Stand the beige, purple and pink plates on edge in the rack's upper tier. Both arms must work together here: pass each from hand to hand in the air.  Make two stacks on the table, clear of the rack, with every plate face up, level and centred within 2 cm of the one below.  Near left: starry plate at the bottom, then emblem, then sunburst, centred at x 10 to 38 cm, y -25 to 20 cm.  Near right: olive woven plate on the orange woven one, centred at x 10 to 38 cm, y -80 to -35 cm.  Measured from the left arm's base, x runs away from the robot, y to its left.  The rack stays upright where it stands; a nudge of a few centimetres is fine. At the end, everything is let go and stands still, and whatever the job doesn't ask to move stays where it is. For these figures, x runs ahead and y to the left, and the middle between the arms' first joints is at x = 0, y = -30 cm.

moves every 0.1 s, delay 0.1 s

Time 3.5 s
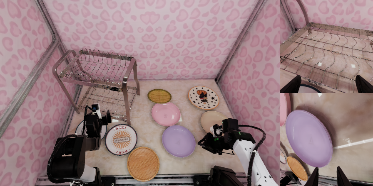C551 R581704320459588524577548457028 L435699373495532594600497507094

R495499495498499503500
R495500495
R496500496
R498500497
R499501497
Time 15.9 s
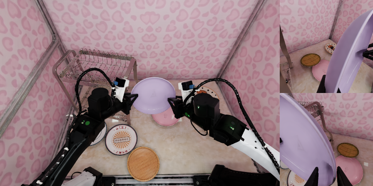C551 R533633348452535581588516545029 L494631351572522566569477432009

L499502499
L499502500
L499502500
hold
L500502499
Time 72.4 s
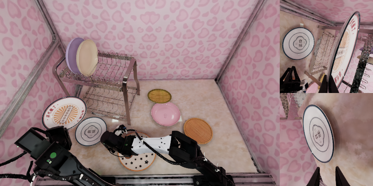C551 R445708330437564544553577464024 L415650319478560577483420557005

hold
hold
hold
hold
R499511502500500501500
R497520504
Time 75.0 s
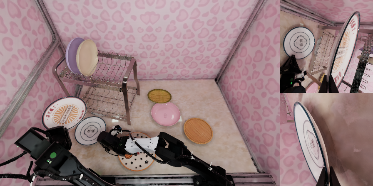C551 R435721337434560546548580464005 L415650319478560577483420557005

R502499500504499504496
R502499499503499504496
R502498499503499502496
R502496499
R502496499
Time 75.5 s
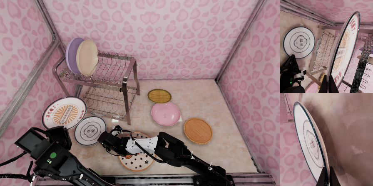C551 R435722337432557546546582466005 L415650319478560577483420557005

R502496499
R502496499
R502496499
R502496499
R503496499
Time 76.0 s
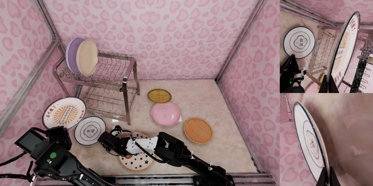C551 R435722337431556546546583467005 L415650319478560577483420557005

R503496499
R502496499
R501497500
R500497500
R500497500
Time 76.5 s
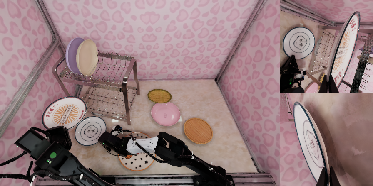C551 R436722337432557546547582468005 L415650319478560577483420557005

R500497500
R500497501
R499498501
R499498501
R499498501
R499498501
R499498501
R499498501
R499498501
R499498501
R499498501
R497492493
R495485485
R494475479
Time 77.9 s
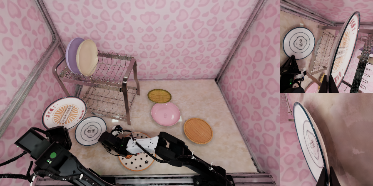C551 R436721337433557546547582467005 L415650319478560577483420557005

R491466471
R489447473499499502496
R488430480498499503496
R491414489499500504496
R495406495499500504496
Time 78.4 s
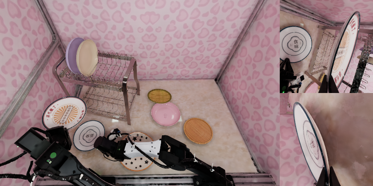C551 R436714328437564545554577467005 L415650319478560577483420557005

R512420496499495502496
R528440496498491499496
R552464492497482494496
R566480493497475492496
R575488495497470493496
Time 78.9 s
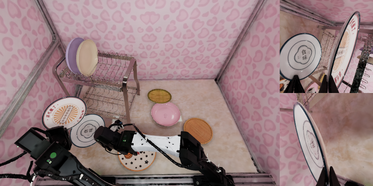C551 R447690325437568538560574470005 L415650319478560577483420557005

R573486493497468497496
R569486488498466502496
R565488484498464507496
R564495482498464511496
R563500483498464515496
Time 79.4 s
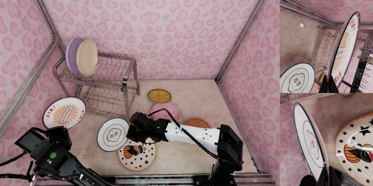C551 R485690326438577515576564485005 L415650319478560577483420557005

R559503483499465519496
R555503483499465522496
R537506484500469522496
R521510484501473521496
R503515484502478517496
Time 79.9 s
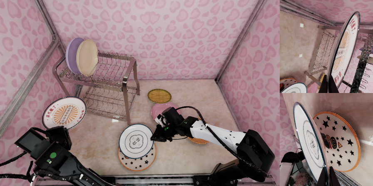C551 R515699325431572493572569500005 L415650319478560577483420557005

R492518486502483515496
R487510491501488514496
R486502495500491512496
R487493496500493512496
R487490497499493511496
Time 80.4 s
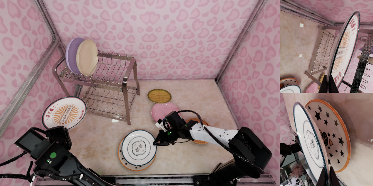C551 R517706322428568486568573509005 L415650319478560577483420557005

R489492495498494510496
R490493494498494509496
R491494495497495508496
R494495495497495506496
R497496495497497504496
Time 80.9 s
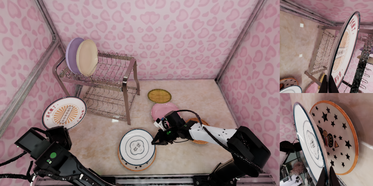C551 R514705322425564484563577512005 L415650319478560577483420557005

R498497496498498503496
R499497498
hold
hold
hold
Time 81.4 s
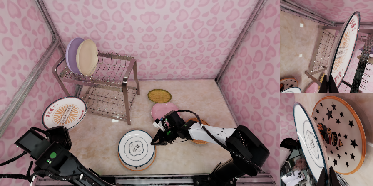C551 R513704321423560481559580512005 L415650319478560577483420557005

hold
R502512500
R502521501499501499496
R502521501
R500521502
R499516504500500500496
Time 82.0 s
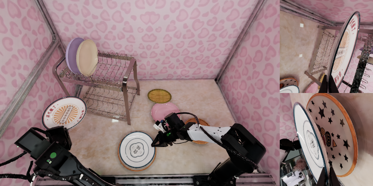C551 R515710321424561480560579510005 L415650319478560577483420557005

R498515505
R499514504
R499512501
R499511500
R499510500
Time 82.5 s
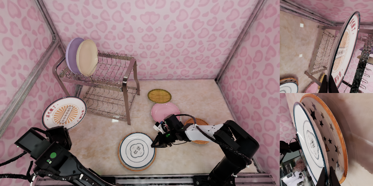C551 R514715322424561480561579510005 L415650319478560577483420557005

R499509500
R498504500500500501514
R496500500500500501514
R497499500500500500511
R499502499
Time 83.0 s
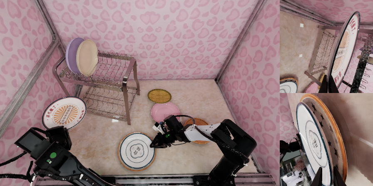C551 R514716322422559480558580511017 L415650319478560577483420557005

R500503499
R500503500
R501503500
R501503500
R501503500
R501503501
R501503501
R501503501
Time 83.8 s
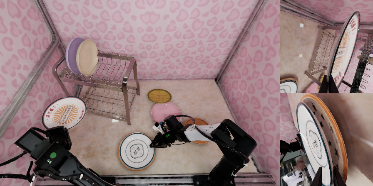C551 R514716322422559480559580510017 L415650319478560577483420557005

R500502501
hold
hold
hold
hold
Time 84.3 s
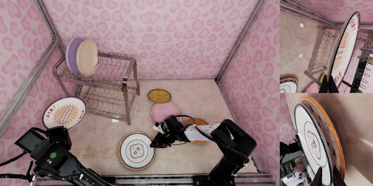C551 R514716322423561481560579509017 L415650319478560577483420557005

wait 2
R509493502 L509508499500507500496
R519485504 L518516498500513500496
R528471506 L538532497500526500496
R532457507 L554544495499536499496
R528455509500499503500 L566549495500545499496
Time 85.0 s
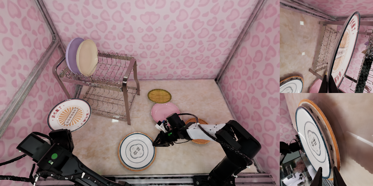C551 R518712325423562482561579509017 L420656318487560579492420560005

R524461507498499502500 L571547495501549499496
R529477523494502502500 L572541495503551499496
R535487539492506503500 L571535494504552498496
R540495556491510505505 L566529494504550497496
R540501560490510505505 L561525493503547497496
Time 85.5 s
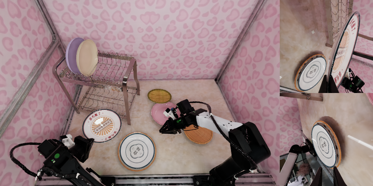C551 R529699340420559489559581504018 L443676316534563570529422556005

R538501560490510507505 L555522494502545496496
R537498562491510508500 L550520496501543496496
R537496562492511508500 L544521498500539495496
R537496563491511508500 L542521498500537496496
R537497563491512509505 L532526498500528496496
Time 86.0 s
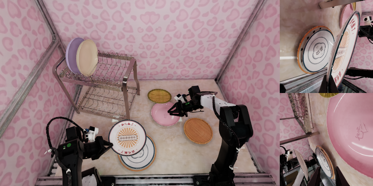C551 R544699372416554500553584488023 L464687314569563535557422527005

R537498563490512509505 L525530498501521496496
R537500562489513509505 L514532498500511496496
R537500562487514509500 L508530498501506496496
R529506549487512509500 L506517498501503496496
R521512537487510508500 L505507497500502496496
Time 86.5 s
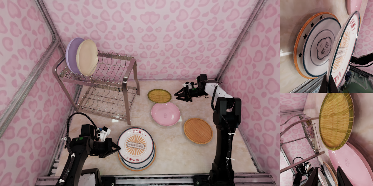C551 R559699404413548514544587477030 L471701314575563519561422515005

R508521516488506507500 L505499496499502496496
R498527505490504506500 L506498494498502496496
R497520498492502505500 L506498492496502496496
R499514497495501504500 L506498491495502495496
R501508498497501504500 L505499491495501496496
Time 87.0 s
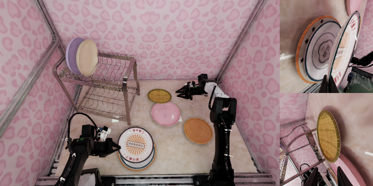C551 R562705411413546516539586466030 L471702315575562520561422512005

R500506497497500504500 L504499492496501496496
R500507496496500503500 L503499494497501498496
R501506495496500503500 L502500495
R501507495496500503500 L501500498
R501507495497500502500
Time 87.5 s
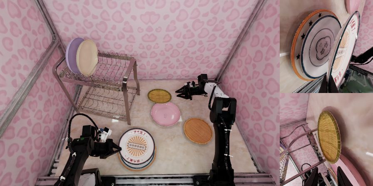C551 R562705412412545516537586466030 L472701313578560517559420514005

R500506496497500501500
R500503498
hold
hold
hold
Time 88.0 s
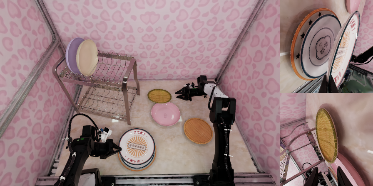C551 R561707410411544515536586464030 L472701313578560517559420514005

R500498501
R500498501
R500498501
R500498501
R501498501
R501498501
R500498501
R500498501
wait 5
R496511500501500501500 L499511499500499499496
R493522500 L498521498499499498496
R494523499501500501500 L498520497
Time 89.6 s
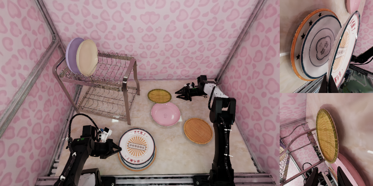C551 R561708411411544515536586464030 L472703313578560517559420514005

R489521500 L498520498500500497496
R484519502503500501500 L498517502503500497496
R483518501 L499516501502500497496
R482513502 L500513501502500498496
R484507505 L500508502503500498496
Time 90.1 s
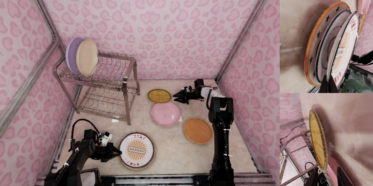C551 R558715410411543516535586464030 L471712311579560514557420518005

R487507504 L500507502503500498496
R489509501 L501506500
R490510500 L501502500502500498514
R490511500 L502499499501500498514
R489511501 L503497499500500498511
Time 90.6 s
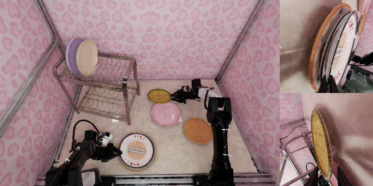C551 R554715412411542517534587465030 L472713312580558516556419515012

R489512500 L501500498
R492512499499500499469
R496513499499500499469
R498513498499500499488 L499502498
R498509498 L499502498
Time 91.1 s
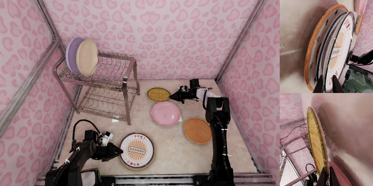C551 R551716412411542517535587465005 L472713313580557516555418515017

R498504499 L499502498
R498503499 L499502498
R498503498 L499502498
R498503498 L499502498
R498502498 L499502498
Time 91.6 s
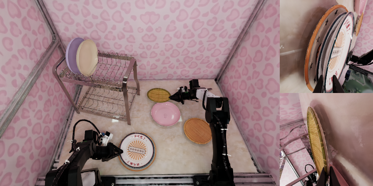C551 R551718412411542517535587465004 L472713313580557516555418515017

R498502498 L499502498
R499502498 L499502499
R499502498 L499502499
R499501498
R499502498
R499502498
R499501498
R499502498
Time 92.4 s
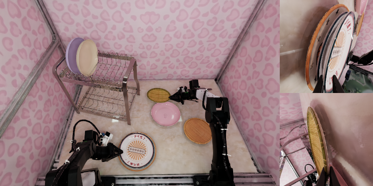C551 R551718412411542517534588466004 L472713312580558516556418515017

R499501499
R500501499
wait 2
R502489503 L491493498
R502477506 L482487496
R503457511 L473474495
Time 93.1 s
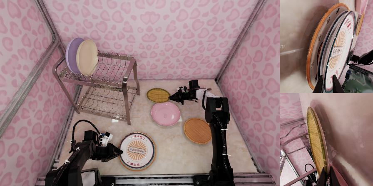C551 R550717412411542516535587465004 L471713312580558517556419516017

R504439517 L472464493502503500500
R510430516505501501496 L483451492505506501500
R515432509505502502496 L495444490507507502500
R530449490504504501496 L511433497516508504505
R542453479505506501496 L518426507524506505505
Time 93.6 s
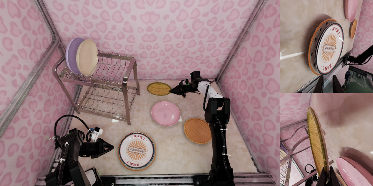C551 R551703415412545515536585461004 L461697314577559524558419510018

R560447470511510500496 L525422515529505506507
R571439470517511499496 L525421523531502504500
R573438469521512498496 L524421530532500503506
R571443470523511497496 L520420538535498504500
R564453462521511496496 L518419543537497506506
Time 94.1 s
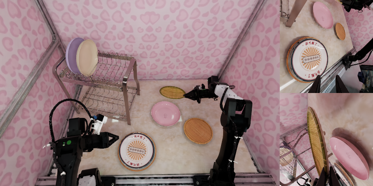C551 R574695398416547526531582452004 L471668318575554538565431470028

R559460456520511496496 L517416546540496507505
R551467448520511495496 L516413547543495507507
R546471444520512494496 L515411547544494506500
R535478440520512493496 L510424542538494505500
R526484438520512492496 L507434535533494504500
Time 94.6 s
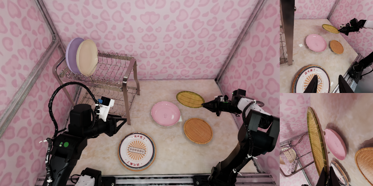C551 R595690374425548545525584452004 L481642329573541555568456441037

R516491437520512492496 L501453525525494502500
R511496437519512491496 L500465516518496501500
R508500440519511491496 L498475511513497500500
R507502443518510491496 L499476508511498499500
R505508459516507493496 L499476507511498498500
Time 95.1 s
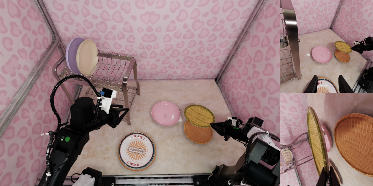C551 R599695344439549563522586455004 L482634335569535563572469438037

R502513472514503495496 L500476506510498498500
R500516489513499496496 L500479505509499498500
R502516499513498497496 L500484503507500499500
R505505506513499496496 L500492502504500499500
R509494510514500496496 L500498501
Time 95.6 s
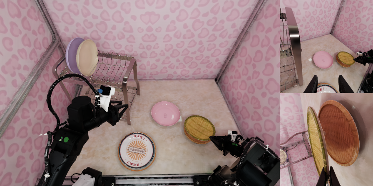C551 R598707331443549566522587455004 L482629337569528567572473436037

R510486511514501495496
R509484510513501497496 L500502500
R508485509511502498496 L500503500
R507484508511502499496 L500503500
R506486507509501499496 L500503500
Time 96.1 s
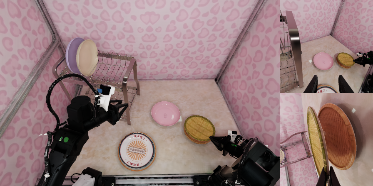C551 R599707332444547568525588459004 L482628337569527567572474436037

R503488506507500500496 L500503500
R502492504504500500496 L500503500
R502494503 L500503500
R502496502 L500503500
R502498502 L500503500
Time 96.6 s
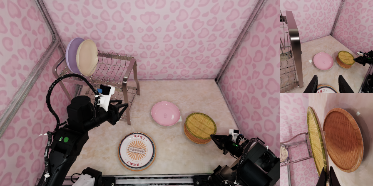C551 R600704334445542572525591465004 L482628337569527567572474436037

L500503500
L500503500
L500503500
L500502500
hold
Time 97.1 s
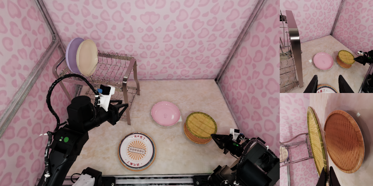C551 R600704334445542572525591466004 L482628337569527567572474436037

hold
hold
R500512498
R499521497
R498522496
